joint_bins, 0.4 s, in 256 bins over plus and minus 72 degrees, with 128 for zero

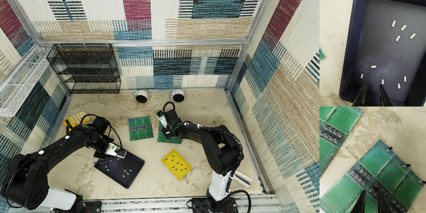R joints 28 104 59 -10 5 -13, 392 -115 41, 53 20 -82, 57 -80 18, 18. L joints -21 84 54 -52 15 89, 235 173 71, 2 -29 -96, -94 32 -12, 19. Camera -127 -61 884, 63 -1 -77, -3 -100 -1

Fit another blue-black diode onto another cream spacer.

129 121 127 110 121 104 48 127 128 127 128 124 128 50
